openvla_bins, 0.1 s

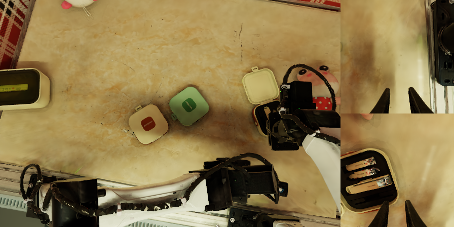R 313 62 692, 17 18 97, 2 98 -19, 22. L 201 184 640, 48 23 85, -16 97 -18, 25. Camera 750, 0 -18 -98

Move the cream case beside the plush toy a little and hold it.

128 129 131 128 128 128 62 128 128 128 128 128 128 74
